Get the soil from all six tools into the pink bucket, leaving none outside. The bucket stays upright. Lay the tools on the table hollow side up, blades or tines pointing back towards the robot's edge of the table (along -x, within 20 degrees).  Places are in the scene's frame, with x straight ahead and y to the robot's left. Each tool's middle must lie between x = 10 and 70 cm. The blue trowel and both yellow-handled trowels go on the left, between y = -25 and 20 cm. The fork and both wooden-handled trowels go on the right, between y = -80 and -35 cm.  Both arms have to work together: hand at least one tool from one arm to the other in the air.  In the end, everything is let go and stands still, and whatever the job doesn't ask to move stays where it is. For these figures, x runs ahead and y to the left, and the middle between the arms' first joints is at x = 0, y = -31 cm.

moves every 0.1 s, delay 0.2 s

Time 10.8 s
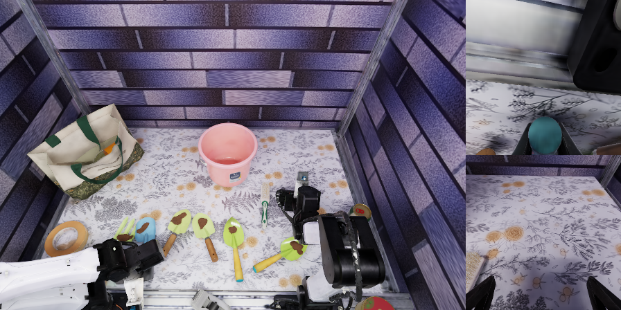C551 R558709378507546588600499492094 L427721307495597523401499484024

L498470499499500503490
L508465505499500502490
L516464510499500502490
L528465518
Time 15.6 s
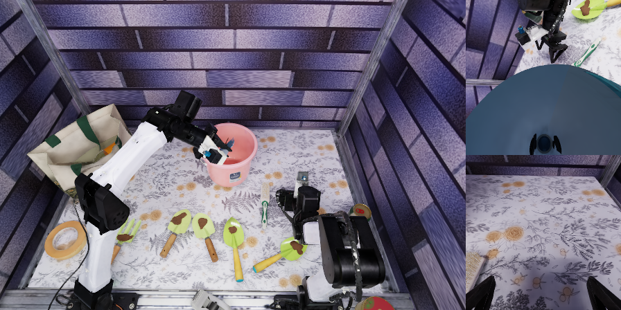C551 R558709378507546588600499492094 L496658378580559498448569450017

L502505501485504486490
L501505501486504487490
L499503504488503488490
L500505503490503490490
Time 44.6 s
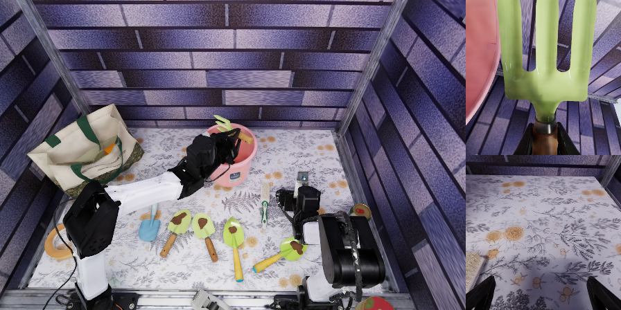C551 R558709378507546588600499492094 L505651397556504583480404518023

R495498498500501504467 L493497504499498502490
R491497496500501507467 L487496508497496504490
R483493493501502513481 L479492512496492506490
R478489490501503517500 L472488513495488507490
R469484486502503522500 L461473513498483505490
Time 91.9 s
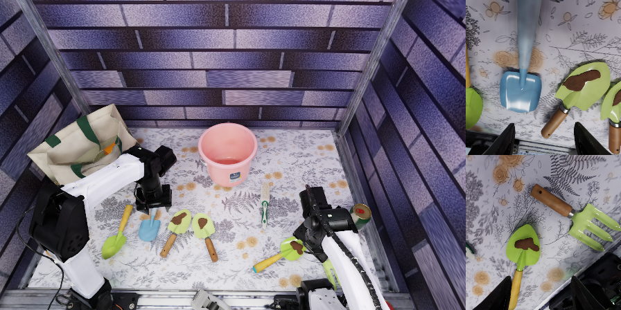C551 R557695319515597519565505424060 L439700349496599491598506519060

L535493490511490501500
L527493493510492500500
L527492494511491500500
L529491495512490499500
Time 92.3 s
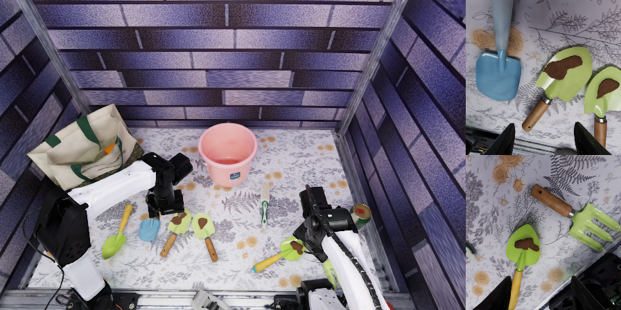C551 R557695319515597519565505424060 L450700343493600495597508525060

L537490492513491499500
L530491496511494498500
L528493496510493499500
L529497494510493500500
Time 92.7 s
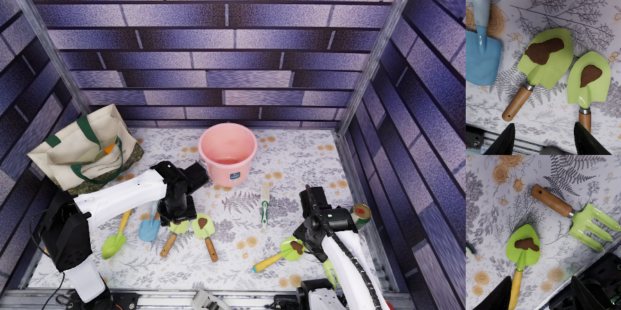C551 R557695319515597519565505424060 L458699339493600502595506530060

L535498491510494500500
L527501492507496500500
L522503496507496500500
L519503498507495500500
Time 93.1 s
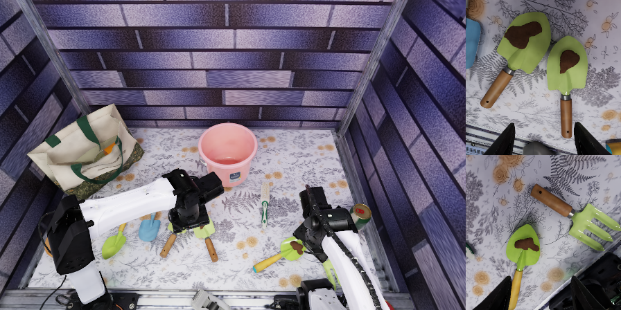C551 R557695319515597519565505424060 L468697334494599508594503533060

L521503498508496500500
L522503496507498499500
L515503500506498499500
L510505504505498499500
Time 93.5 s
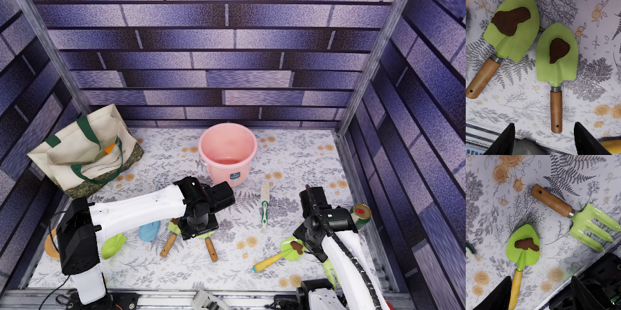C551 R557695319515597519565505424060 L475698331493599512593502536060

L508507505504498500500
L508509504504499500500
L508511502504499500500
L509510502504500499500
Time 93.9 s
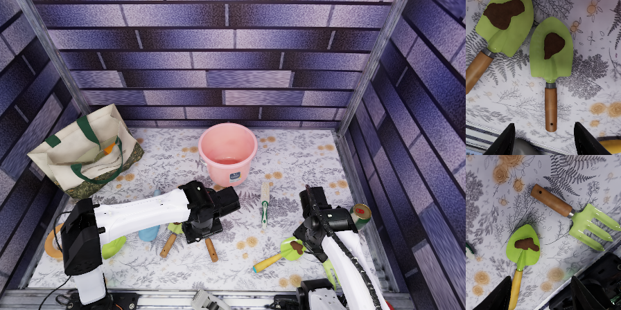C551 R557695319515597519565505424060 L477699330493599514593502538060

L507511502504500500500
L504512502503500501500
L502511502503500501500
L500509503
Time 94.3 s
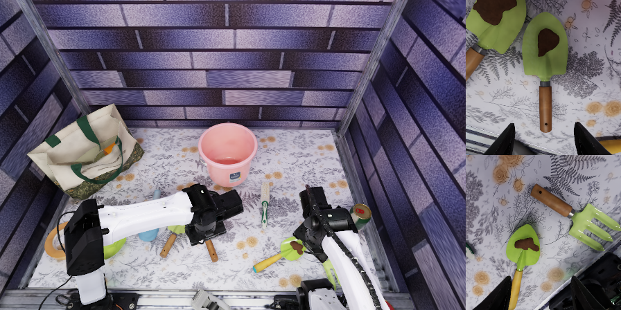C551 R557695319515597519565505424060 L479700330494599516593499538060

L499508503
L499507503
L498507502
L499505502
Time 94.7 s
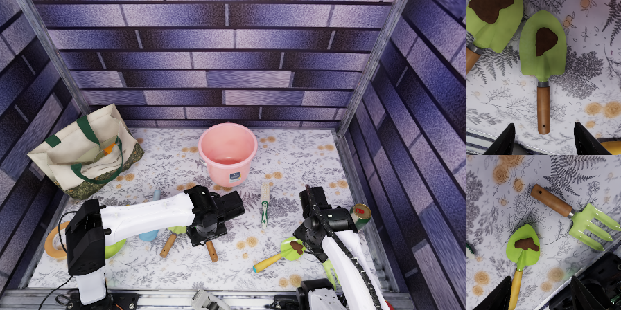C551 R557695319515597519565505424060 L480701330494599516592499538060

L500503501
L500502501
hold
hold
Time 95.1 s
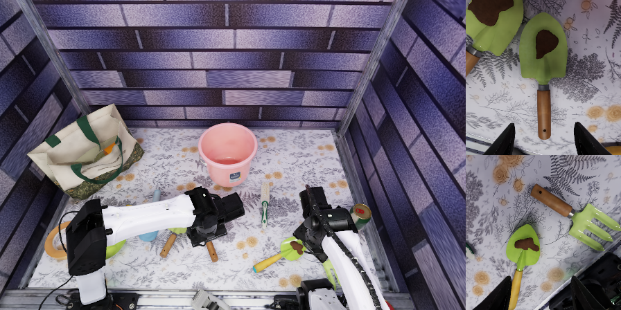C551 R557695319515597519565505424060 L480702330494598518593499538060

hold
hold
L503507501500500499500
L506514503501500498500
L507524504
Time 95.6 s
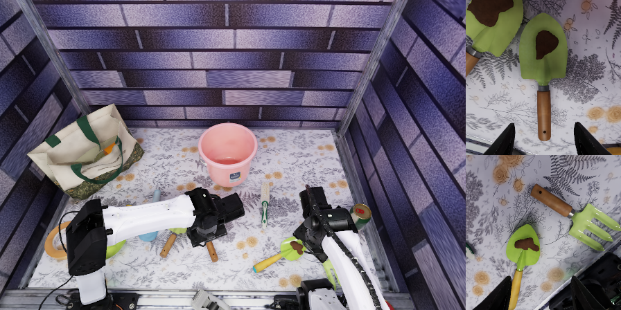C551 R557695319515597519565505424060 L479702330494598518593499538060

L507529504
L505528504
L503524504501499498500
L503519504
